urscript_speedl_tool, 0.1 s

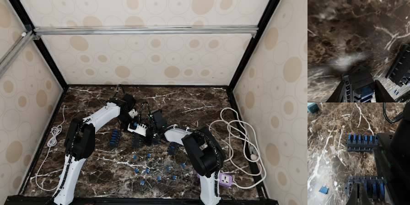R -101 858 440, -78 62 9, 11 -1 99, 4. L -107 899 499, 38 92 -11, 92 -39 -4, 44. Camera 929, -1 79 62, 100 1 0

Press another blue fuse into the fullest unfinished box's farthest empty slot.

speedl(in_tool([-0.047, -0.005, 0.036, 0.08, -0.10, 0.08]), a=5) # right
rq_move(255) # right
speedl(in_tool([0.000, 0.000, 0.000, 0.00, 0.00, 0.00]), a=5) # left
rq_move(152) # left
